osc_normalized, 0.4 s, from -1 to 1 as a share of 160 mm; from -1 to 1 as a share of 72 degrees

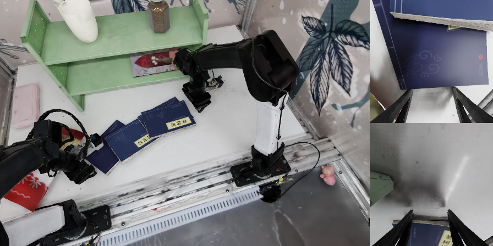R 318 -176 24, 0 0 -100, -97 -24 0, 62. L 184 267 13, 11 -19 -98, -86 -51 0, 76. Camera -126 7 714, 47 -15 -87, -29 -96 0

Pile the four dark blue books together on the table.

[-0.024, 0.105, -0.057, 0.000, 0.000, 0.000, -0.35, 0.000, 0.000, 0.000, 0.000, 0.000, 0.000, -0.66]
